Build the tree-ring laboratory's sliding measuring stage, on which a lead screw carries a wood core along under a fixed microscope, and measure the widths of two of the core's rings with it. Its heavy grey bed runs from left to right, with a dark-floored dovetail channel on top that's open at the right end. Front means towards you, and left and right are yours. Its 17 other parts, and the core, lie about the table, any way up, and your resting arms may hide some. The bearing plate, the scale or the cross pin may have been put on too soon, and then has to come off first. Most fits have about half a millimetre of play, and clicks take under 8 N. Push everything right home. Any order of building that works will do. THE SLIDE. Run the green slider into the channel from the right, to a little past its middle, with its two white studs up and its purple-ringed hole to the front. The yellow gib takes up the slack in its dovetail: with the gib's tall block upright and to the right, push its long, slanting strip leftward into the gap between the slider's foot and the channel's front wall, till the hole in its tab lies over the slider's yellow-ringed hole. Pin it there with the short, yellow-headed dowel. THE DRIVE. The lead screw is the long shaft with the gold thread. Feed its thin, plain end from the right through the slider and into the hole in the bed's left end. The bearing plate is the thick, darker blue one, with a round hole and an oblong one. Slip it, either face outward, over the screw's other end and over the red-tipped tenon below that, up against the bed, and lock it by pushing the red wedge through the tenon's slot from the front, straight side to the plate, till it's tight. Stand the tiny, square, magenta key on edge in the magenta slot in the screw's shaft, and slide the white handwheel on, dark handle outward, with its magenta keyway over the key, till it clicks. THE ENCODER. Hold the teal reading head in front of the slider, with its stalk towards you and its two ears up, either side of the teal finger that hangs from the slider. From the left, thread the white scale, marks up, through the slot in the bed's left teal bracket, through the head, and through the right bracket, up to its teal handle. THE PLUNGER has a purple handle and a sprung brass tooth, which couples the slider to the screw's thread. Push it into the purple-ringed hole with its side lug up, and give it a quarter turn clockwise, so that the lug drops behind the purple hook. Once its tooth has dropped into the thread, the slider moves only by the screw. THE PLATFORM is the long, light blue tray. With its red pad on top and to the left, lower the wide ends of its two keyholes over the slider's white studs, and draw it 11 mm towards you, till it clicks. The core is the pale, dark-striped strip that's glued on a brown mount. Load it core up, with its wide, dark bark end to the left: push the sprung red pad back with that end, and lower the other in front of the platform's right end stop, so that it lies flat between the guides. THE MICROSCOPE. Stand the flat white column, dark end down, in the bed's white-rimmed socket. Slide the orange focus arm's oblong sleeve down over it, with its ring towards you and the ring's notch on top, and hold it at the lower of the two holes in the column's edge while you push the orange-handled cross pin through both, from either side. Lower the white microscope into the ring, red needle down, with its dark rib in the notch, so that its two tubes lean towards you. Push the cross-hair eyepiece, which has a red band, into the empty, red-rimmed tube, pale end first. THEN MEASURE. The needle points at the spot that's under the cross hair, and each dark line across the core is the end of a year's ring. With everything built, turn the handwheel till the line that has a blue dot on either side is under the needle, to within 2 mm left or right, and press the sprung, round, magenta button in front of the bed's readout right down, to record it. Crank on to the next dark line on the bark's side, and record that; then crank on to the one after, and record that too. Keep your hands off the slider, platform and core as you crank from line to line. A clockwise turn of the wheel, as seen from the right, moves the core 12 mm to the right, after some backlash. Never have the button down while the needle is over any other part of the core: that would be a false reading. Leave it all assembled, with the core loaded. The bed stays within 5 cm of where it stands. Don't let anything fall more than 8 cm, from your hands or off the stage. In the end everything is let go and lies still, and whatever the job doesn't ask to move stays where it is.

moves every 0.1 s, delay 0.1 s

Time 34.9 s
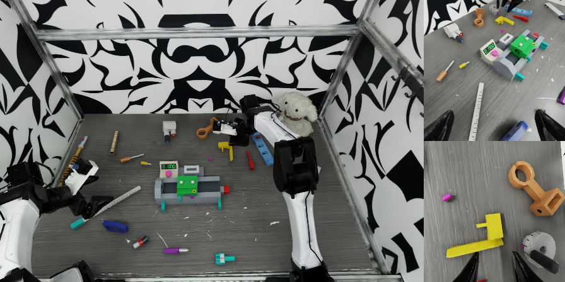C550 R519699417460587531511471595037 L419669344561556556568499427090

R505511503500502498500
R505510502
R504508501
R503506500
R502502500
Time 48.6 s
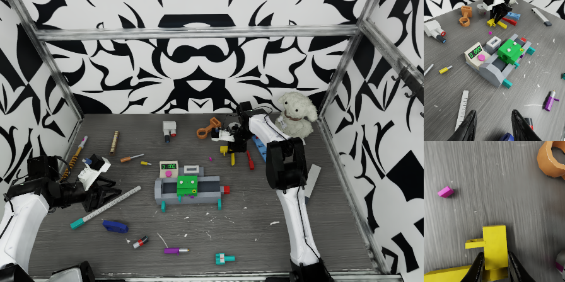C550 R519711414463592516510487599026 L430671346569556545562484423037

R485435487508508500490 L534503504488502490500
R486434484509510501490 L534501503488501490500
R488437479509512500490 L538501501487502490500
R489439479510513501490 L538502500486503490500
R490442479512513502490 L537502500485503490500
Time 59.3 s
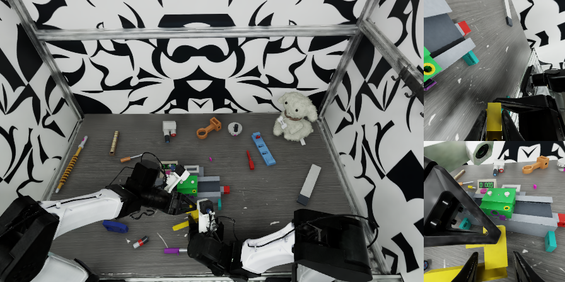C550 R488692333462539584593519533039 L487688337586551503546426452014

hold
hold
R502498493 L511489500506504500490
R505495488 L521478501512507500490
R506495488 L521477502513507500490
R510499481 L524473506516507500490
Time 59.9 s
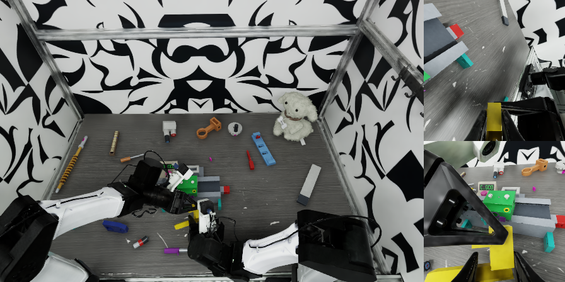C550 R489689333464537586593519532039 L490686337586551501544428447014

R509502472496498498500 L528470509519508499490
R506505473495496498500 L526472511518506498490
R510510466491493494500 L529469522522505497490
R512516458488490490500 L531467532525504496490
R510518459488490490500 L530466537526503495490
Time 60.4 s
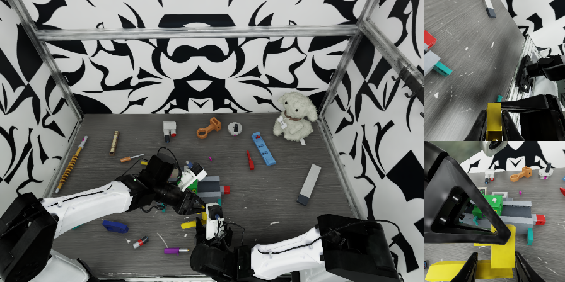C550 R496686328470535589595516526040 L498681333584554491536433435014

R515520458487489487500 L530463545529501493490
R519521457486488485500 L530460552532499491490
R530515461487492484500 L531461546531501491490
R547509479492499482500 L528479532526504497490
R555507490494502478500 L528492526523506501490
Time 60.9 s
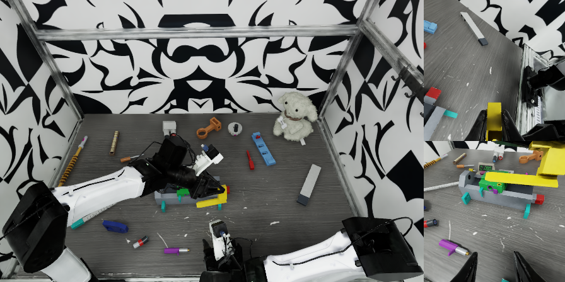C550 R501688313463549579592509538040 L509669345587549499526451417014

R548508498496503480500 L522497519517505502490
R541510508494504478500 L515508522518506502490
R536514516492505476500 L508520526520506502490
R534515521488504476500 L505534531521507502490
R532515520486501476500 L502539533522507501490
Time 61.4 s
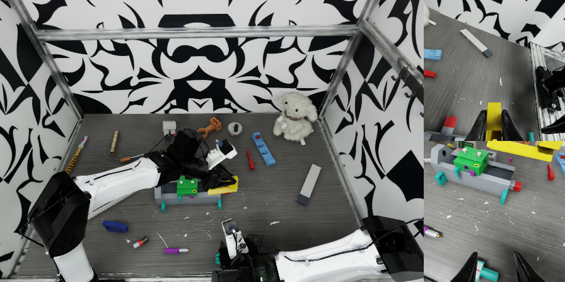C550 R515691314478562576594493533040 L518671352587549500517470406014

R523512511488498480500 L499527529519506499490
R523512509485495481500 L498520525519506498490
R525513510482494481500 L499517521518507497490
R531513513478493482500 L498519518516507497490
R532511511475490484500 L496524516514506498490
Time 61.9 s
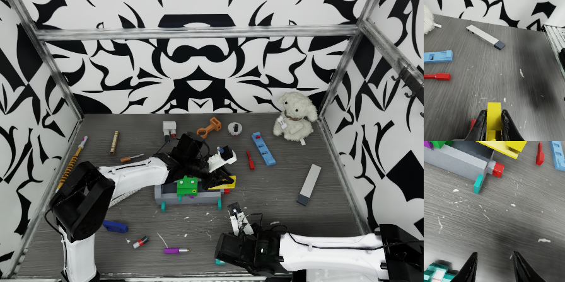C550 R525696323496577564593479531040 L517683361586550502509489401014

R531508507474485490500 L494521509510504498490
R530506505473481494500 L492518501508503499490
R529501504476477501500 L493514497504501499490
R527496503479473507500 L494510498
R524488503487471513500 L496505500
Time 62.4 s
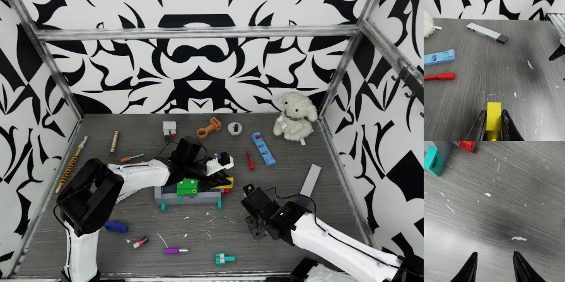C550 R541697332499591541590483540040 L516690364587549503504498400014

R520482503495469517500 L497504501
R505485497498473514500 L496505500
R502482498504474514500 L495506500
R503478500509475514500 L496505500
R509469506513480517500 L497502501
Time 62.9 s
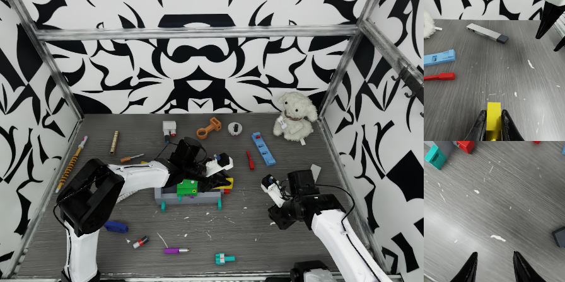C550 R552693336480592535582496557040 L516690364587548503504499400014

R504462509516480518500
R494459510516480519500
R489462508514482520500
R487468506511485519500
R487472503509488517500
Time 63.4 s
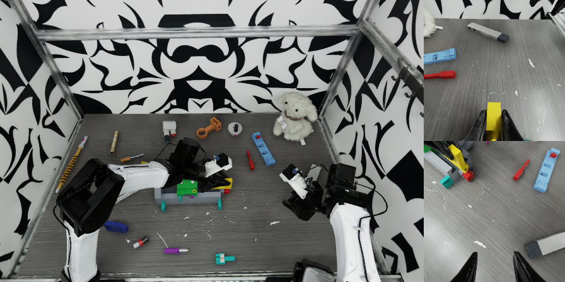C550 R561680342462579548575495566040 L515691364587549504505499400014

R488476501507491515500
R490479500506493513500
R491483499504495512500
R492485499503496511500
R493486499502496511500
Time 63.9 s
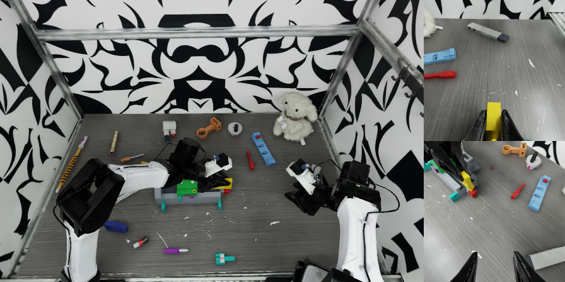C550 R561672345450568554569494572040 L515691364587549504505499400014

R493486499502497511500
R493487499502497511500
R492489498501497510500
R492491498500497509500
R492493497499498508500
